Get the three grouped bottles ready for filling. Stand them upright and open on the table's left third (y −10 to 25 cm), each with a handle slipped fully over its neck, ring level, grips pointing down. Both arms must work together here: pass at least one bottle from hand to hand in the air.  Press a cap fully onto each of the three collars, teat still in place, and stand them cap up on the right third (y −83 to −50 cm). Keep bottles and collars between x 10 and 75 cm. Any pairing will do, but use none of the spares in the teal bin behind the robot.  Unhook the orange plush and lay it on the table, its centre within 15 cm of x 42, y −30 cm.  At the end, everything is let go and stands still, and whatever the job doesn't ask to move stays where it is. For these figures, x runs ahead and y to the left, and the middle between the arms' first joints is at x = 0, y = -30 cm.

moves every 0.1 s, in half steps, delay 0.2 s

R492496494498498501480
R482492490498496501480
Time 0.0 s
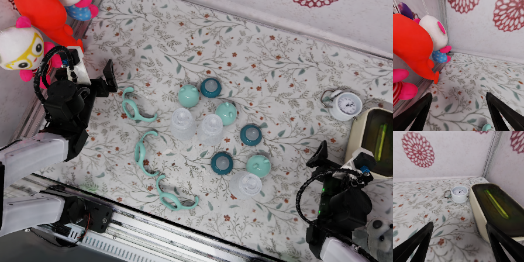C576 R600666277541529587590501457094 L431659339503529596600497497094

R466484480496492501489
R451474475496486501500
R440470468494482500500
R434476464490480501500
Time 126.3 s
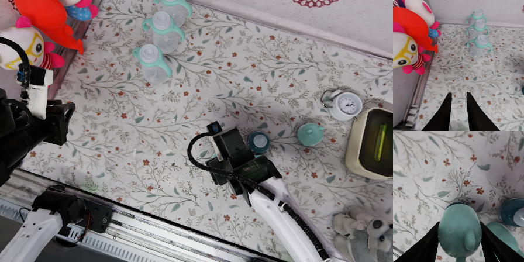C576 R521679272488597522590501544066 L430633299518571568597499475027

R502520493492500496490
R502518493493500498490
R502516493495500498490
R505522490493500498490
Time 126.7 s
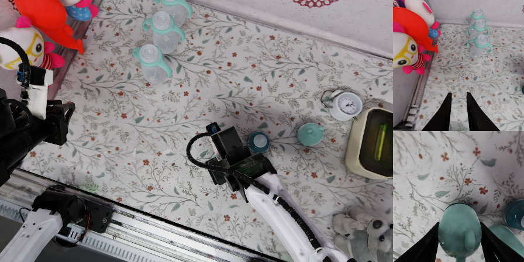C576 R521682271490598519590501544066 L430633299518571568597499475027

R504526488492500496490
R506528487492500496490
R506528487492500496490
R506526487492500496490
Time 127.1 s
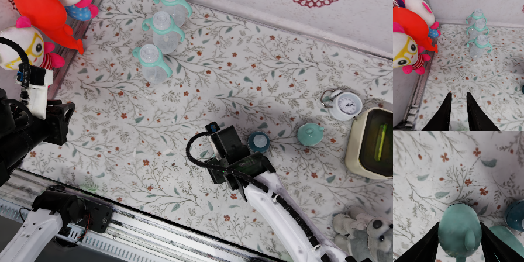C576 R521683271490598519590501544066 L430633299518571568597499475027

R506520487493498498490
R506518487
R506518487
R506518487
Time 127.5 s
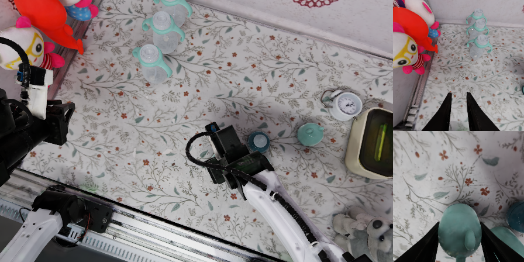C576 R521684271491598518590501544066 L430633299518571568597499475027

R506518487
R506518487
R507518489
R507518489
R507518489
R506518487
R506518487
R505496490500500500490
R506476492507500502490
R504446494515500507490
R503416497523500511490
R499392504528500513490
R493378515533500516490
R494396513528500513490
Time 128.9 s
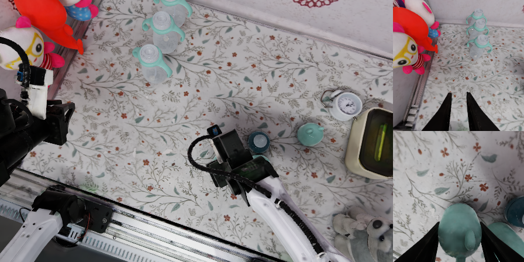C576 R522681270489597521590500544066 L430633299518571568597499475027

R496418508520500510490
R508446487513500506490
R515462471510500505490
R519470464508500504490
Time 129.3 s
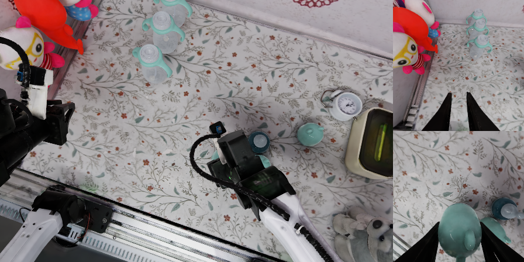C576 R521670271484594531589500545066 L430633299518571568597499475027

R518472466508500504490
R509470484510500503490
R504470494510500505490
R501468502510500505490
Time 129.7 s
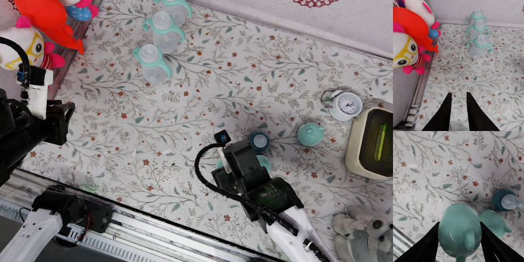C576 R524670265485594530590500545066 L430633299518571568597499475027

R499466503510500505490
R498466505510500505490
R499466504510500505490
R499470504510500505490
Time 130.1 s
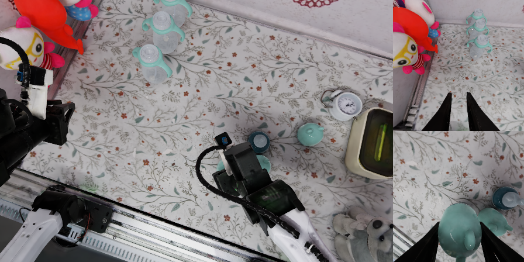C576 R525671264485594530590500545066 L430633299518571568597499475027

R499480503505500502490
R498492501
hold
hold
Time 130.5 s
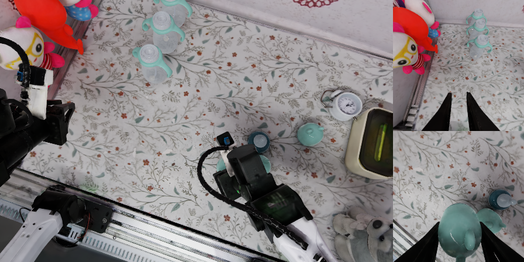C576 R524666265483592534589500545066 L430633299518571568597499475027

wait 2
R499500504
R519492506500506500490
R539486508497514499490
R580476510493528498490
R610468510490538497490
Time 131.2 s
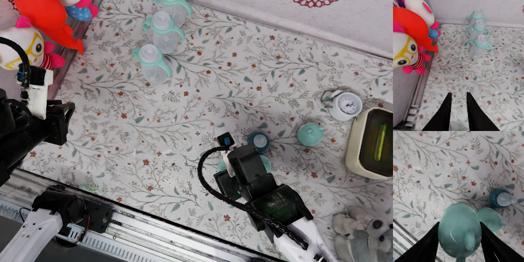C576 R526667265484593533590500544066 L430633299518571568597499475027

R641472510489546498490
R656478505486550496490
R663502498484552497490
R658522498483552500490
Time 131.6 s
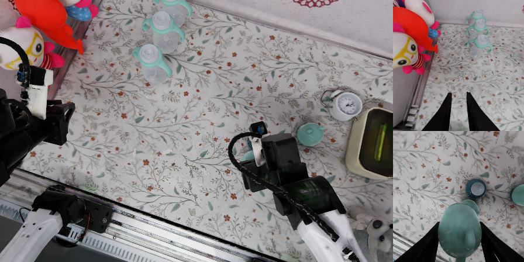C576 R544663268492595532597500522066 L430633299518571568597499475027

R637554499481546500490
R621574500480542503490
R584582503486532503490
R560580509494524500490
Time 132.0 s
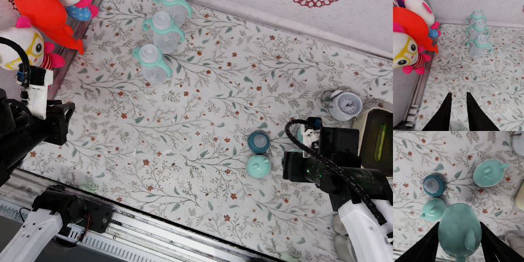C576 R570667269502597524600501491066 L430633299518571568597499475027

R531570510500514500490
R514566504500508500490
R504554501
R504546499
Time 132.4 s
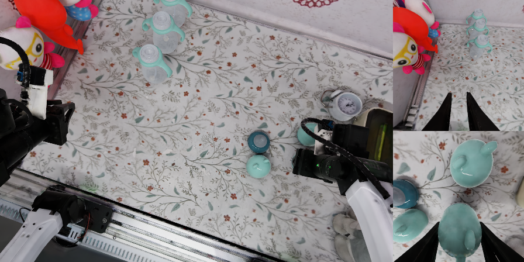C576 R579678270503598519598501480066 L430633299518571568597499475027

R504532499
R502524495
R502518493
R501518491
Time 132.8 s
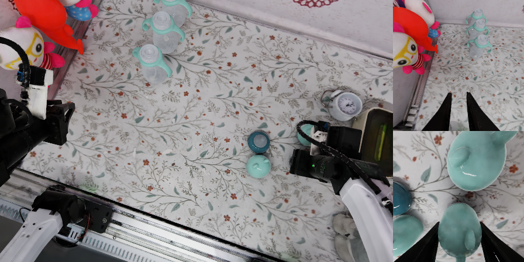C576 R580682270503598520598501480066 L430633299518571568597499475027

R500518489
R500518487
R500516487
R501512491
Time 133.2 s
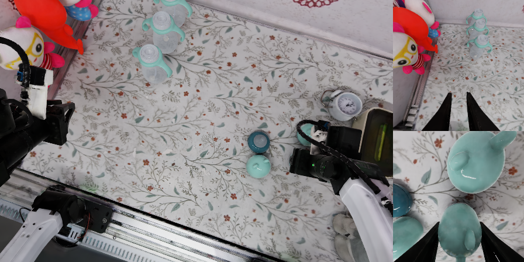C576 R580683271503598521598501480066 L430633299518571568597499475027

R501504497
R501504497
R501504497
R501504497
